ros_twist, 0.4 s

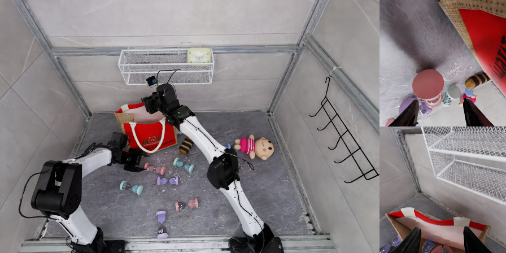R 554 127 306, 73 63 -27, 63 -77 -7, 54. L 359 165 61, 25 -55 -80, 88 -22 42, 55. Camera -110 -51 897, 64 -1 -77, -2 -100 -1

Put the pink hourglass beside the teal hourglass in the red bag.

right_twist: {linear: {x: -0.137, y: -0.008, z: -0.041}, angular: {x: -0.21, y: 0.46, z: -0.13}}
right_gripper: {position: 0.055}
left_twist: {linear: {x: 0.007, y: -0.010, z: -0.019}, angular: {x: 0.01, y: -0.01, z: 0.00}}
left_gripper: {position: 0.056}
